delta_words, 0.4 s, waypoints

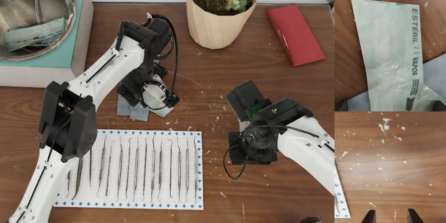R 195 762 208, -1 100 -1, 100 0 -2, 36. L -59 831 417, -4 100 -4, -64 -5 -77, 91. Camera 850, 1 92 40, 100 -1 0

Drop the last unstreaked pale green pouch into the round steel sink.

R right 0 tipaway 0 open 1 L down 13 away 7 tipaway 0 close 60
